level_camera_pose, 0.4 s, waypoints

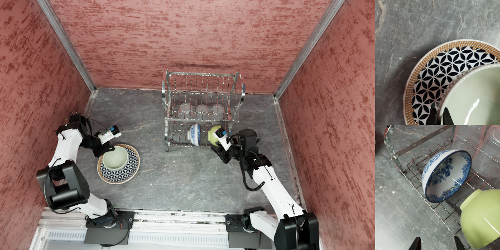R 150 825 377, -60 61 52, 67 3 74, 31. L -335 874 384, 44 88 17, 53 -11 -84, 6. Camera 991, 2 86 51, 100 -3 0
R538706344440561552567503574031 L416719346544588517553489416006

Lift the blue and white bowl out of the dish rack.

R533708344432557547562510578031 L417718344546588514553485417000
